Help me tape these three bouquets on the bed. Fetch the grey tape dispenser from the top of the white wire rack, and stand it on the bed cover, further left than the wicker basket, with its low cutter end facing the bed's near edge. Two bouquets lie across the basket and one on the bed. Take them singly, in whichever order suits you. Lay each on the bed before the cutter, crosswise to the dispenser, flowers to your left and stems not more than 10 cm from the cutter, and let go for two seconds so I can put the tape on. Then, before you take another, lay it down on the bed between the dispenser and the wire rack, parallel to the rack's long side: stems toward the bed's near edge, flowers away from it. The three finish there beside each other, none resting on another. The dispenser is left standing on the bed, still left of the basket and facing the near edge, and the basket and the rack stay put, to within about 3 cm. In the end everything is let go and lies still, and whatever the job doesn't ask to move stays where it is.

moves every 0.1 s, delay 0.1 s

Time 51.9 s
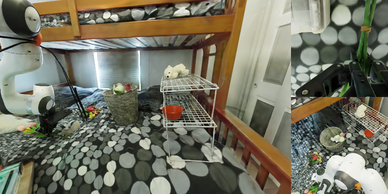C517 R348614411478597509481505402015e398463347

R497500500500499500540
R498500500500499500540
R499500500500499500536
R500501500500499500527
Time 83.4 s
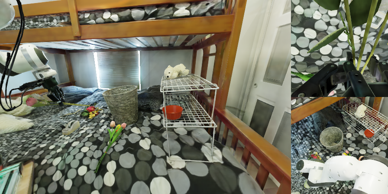C517 R375566421527596507480498598028e396442320

R484530479499513497490
R480533479499515497490
R486526483499512497490
R484528484499512497490
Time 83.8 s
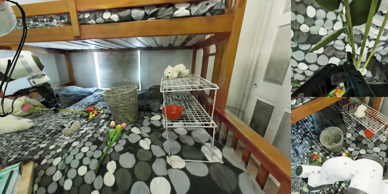C517 R368574417527596503491499600028e394445325

R483531486499513497490
R480535487500514497490
R486528490500511497490
R487532492500510497490
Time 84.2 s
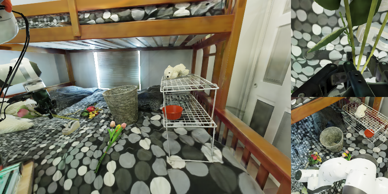C517 R362583413527596500501500600028e393448330

R488535495500510497490
R486541497500511497490
R489533498500508497490
R490536500501507498490
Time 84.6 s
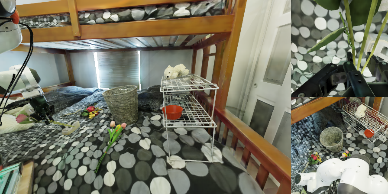C517 R357592411527596496510501600028e391453337

R492535502501506498490
R494535503502506498490
R494532503501506498490e485519516
R496528502501504498490e484516512
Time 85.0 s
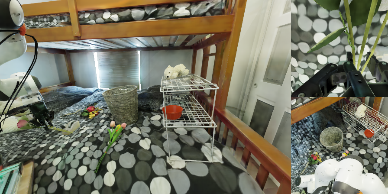C517 R353601411527596495515501599028e388459343

R498523501501503498490
R499518499501503499490
R500514498501503499490
R501512498501503499490
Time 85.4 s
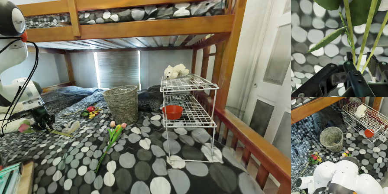C517 R352608412528596495516501599028e385463346

R502512498
R502512498e488504500
R502514497e487504500
R502512496
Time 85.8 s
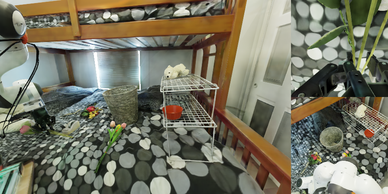C517 R352611412528596495517500599028e383465347

R501508495
R501506494
R502505495
R502505495
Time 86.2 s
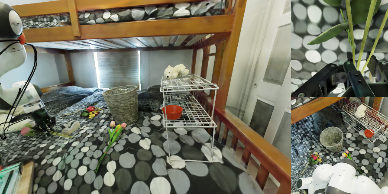C517 R352612413529596496517499599028e381466347

R502505495
R502505494
R502505494
R502504494499502500540
R502504494499502500540
R502504494499501500540
R501503496500501500534
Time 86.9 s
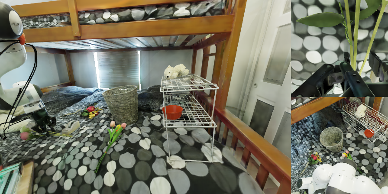C517 R352613412529596495518500598041e381466347

R501500497500500500525
R500498498501500500516
R500497498501500500506
R501497498
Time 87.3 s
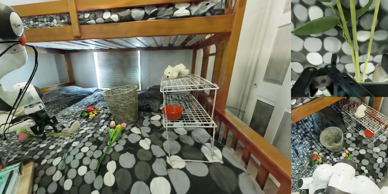C517 R352614412528596495518500598071e381466347

R501497498
R502496499
R502496500
R502496500
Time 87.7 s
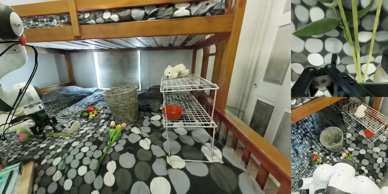C517 R352614411528596495518500598071e381466347

R501496500
R501498500
hold
hold
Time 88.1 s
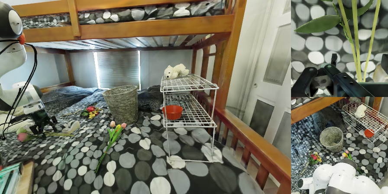C517 R352613411528596495518500598071e381465347

hold
hold
hold
hold
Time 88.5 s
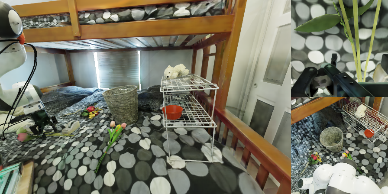C517 R353613411529596495518500598071e381465346

hold
hold
hold
hold
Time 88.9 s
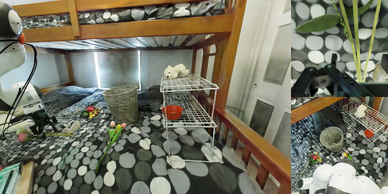C517 R353613411529596495518500598071e381465346

hold
hold
hold
hold
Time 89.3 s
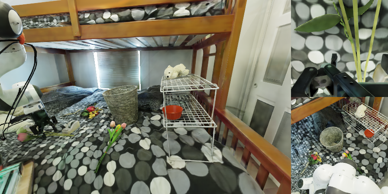C517 R353613411529596495518500598071e381465346

hold
hold
hold
hold
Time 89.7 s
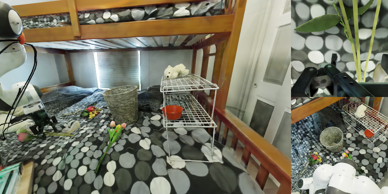C517 R353613411529596495518500598071e381465346

hold
hold
hold
hold
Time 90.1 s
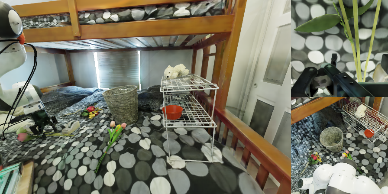C517 R353613411529596495518500598071e381465346

hold
R500501501500496502491
R500501501500492504491
R500501500500493504460
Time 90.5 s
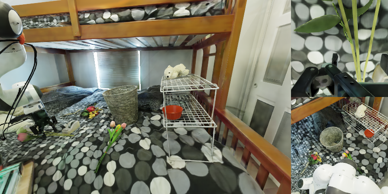C517 R352613411528596496517499599065e381465347

R502500498499494503460
R503499497499496502460
R503498497499497501460
R503498497499497501461
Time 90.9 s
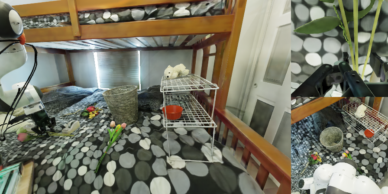C517 R352614412526596498513498599034e381465347

R503498497498498501471
R503497497499498501474
R503498497499499501475
R502498497499500501475
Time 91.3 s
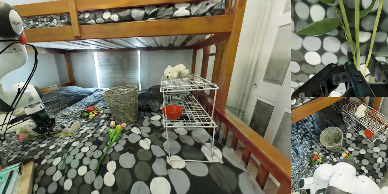C517 R352614412526597498511499599026e382465347

R501498497
R500498497
R498498498
R498498499
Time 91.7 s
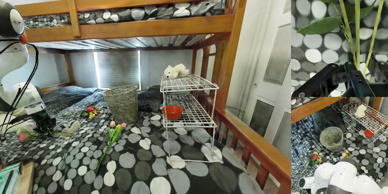C517 R353614411525597497511500599025e383465346

R501475495500502500490
R506452490500504500490
R516433483500507500490
R526422477500509499490
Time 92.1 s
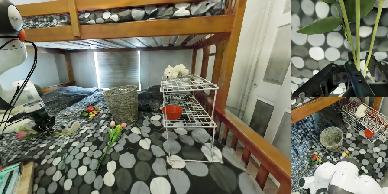C517 R353609411524597497513500599025e384461343

R537435473499512498490
R544451471499514498490
R546467471499515498490
R535481478499511499490
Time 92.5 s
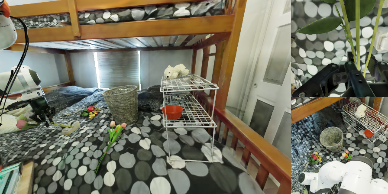C517 R362591405524597495525499597025e389449331

R535488480499512499490
R536491481499514499490
R541492481499516500490
R535493486500514500490
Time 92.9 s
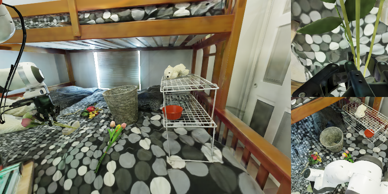C517 R373587399523597491535500594025e392445324

R536492486501515500490
R536492486501515500490
R540492485501517500490
R532493489502514500490
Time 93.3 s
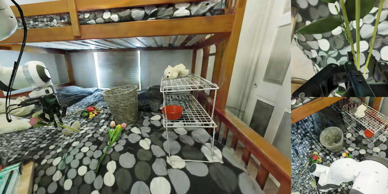C517 R385586394522597487547502588025e395442319

R533493489502515500490
R534493489502516500490
R539493487502518500490
R532493491502515500490
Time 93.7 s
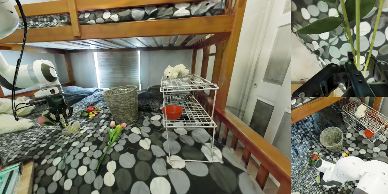C517 R396585390520597484558502581025e398440315

R534493491502515500490
R535494491502516500490
R540494490502518499490
R532495493502515499490
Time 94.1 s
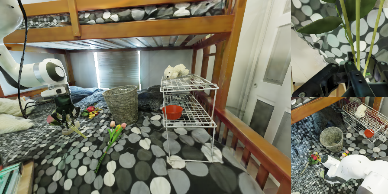C517 R407584386518597481569501573025e400439312

R534495494502515500490
R535495494502516500490
R541495494502518500490
R534496496502515499490
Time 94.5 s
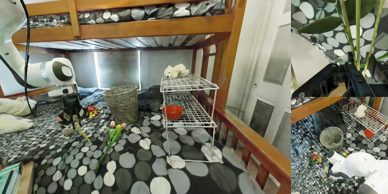C517 R418583382515597479578501563025e402438310

R536496496502515499490
R537497496502516499490
R542497496502518500490
R535497498501515500490
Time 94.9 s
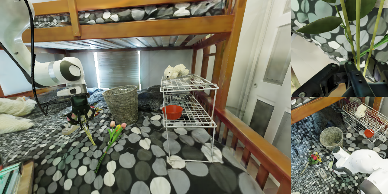C517 R430582379513597478586501552025e404438309

R537497500501515500490
R539497502501516499490
R545498503501517499490
R538499504500515499490
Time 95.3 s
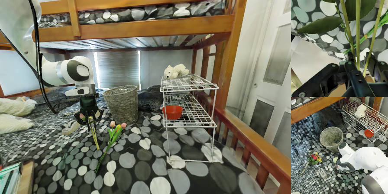C517 R441582376509597477592500539025e407438308

R541500504500515499490
R542502504499516500490
R548503503499518500490
R541503504498515500490
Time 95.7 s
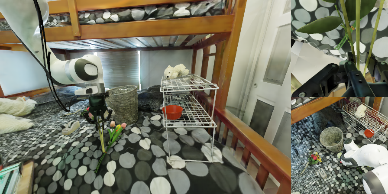C517 R452581375506597478596500527025e410439308

R543504503498515500490
R544504502497516500490
R548503501497517500490
R541503502497514500490
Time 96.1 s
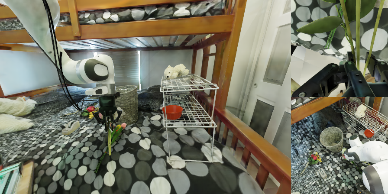C517 R463581373503598479599500513025e413440311

R543508505497515500490
R543513507497516500490e516519536
R548517509497518500490e519524541
R540516509496514500490
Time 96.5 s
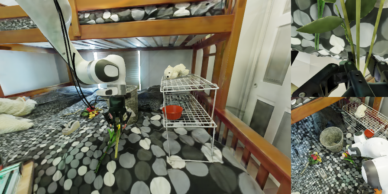C517 R474582372500598479600500499025e417442314

R533525515496511500490
R527533521496509500490
R525541525497509500490
R522535522497507499490
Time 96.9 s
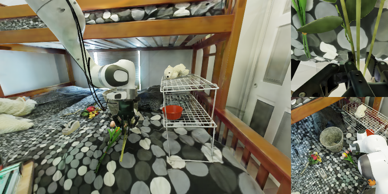C517 R482588373497598478599501488025e421447322

R522539523497507499490
R520540523498507498490
R518540524499507498490e510536540
R516538523499506498490e508535537
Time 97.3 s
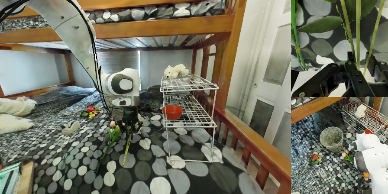C517 R485598377495597477599501483025e425454331

R514534519499504498490
R513528515499502498490
R512523513
R511519511
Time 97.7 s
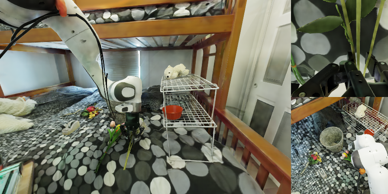C517 R486607380493597477598502479025e427461337

R510516511e497519520
R510515510e496518519
R509515510
R509515510
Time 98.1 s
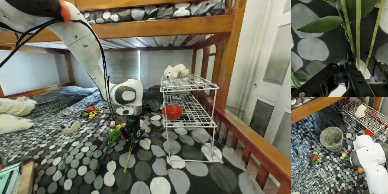C517 R487610380493597478597502478025e428463340

R509513509
R510509509
R510507509
R510505509
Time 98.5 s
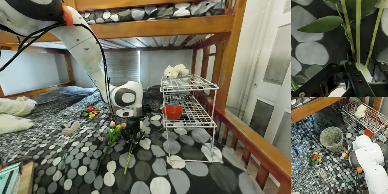C517 R487613380493597477597502478025e428465342

R509504508
R509504508
R507504507
R505504505
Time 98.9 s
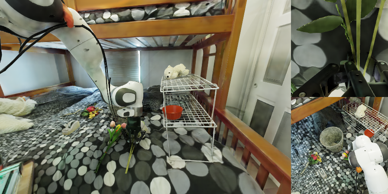C517 R488613382494597478598501478025e427466342

R502503502
hold
hold
R499499498
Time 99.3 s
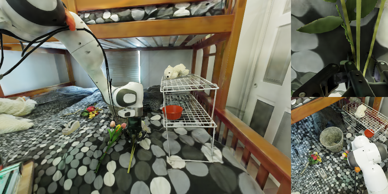C517 R489614383496597477598499479025e427468344

R498499498
R498499498
R498499498
R498499498
R498499498
R498499498
R498499499
R499499499
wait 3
R499499500500500500540
R500499500500500500540
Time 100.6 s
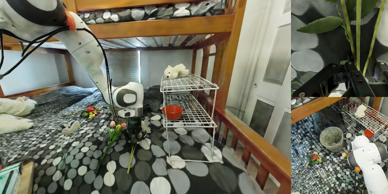C517 R489614383495597477598500479025e427468344

R500499500500500500540
R500499501500500500532
R500499501500500500523
R500499501500500500513
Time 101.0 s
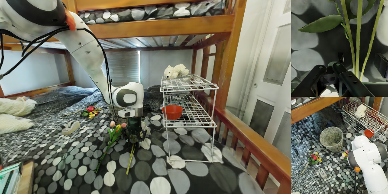C517 R489614382495597476598500478057e427468344

hold
hold
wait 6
R500477502500497499500
R501454504501494499500
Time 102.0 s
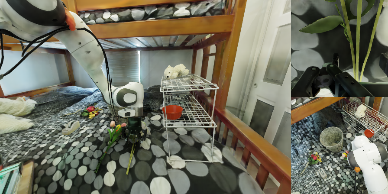C517 R489614383495597476598500479066e427467343

R492435503502490499500
R483425499502487499500
R463431493502483499500
R446442488503480499500
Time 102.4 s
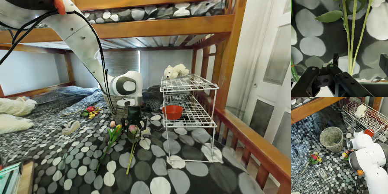C517 R490600385497597477599499485066e424460339

R438461490503480499500
R437476494503481500500
R442487499503482500500
R461495500503487499500
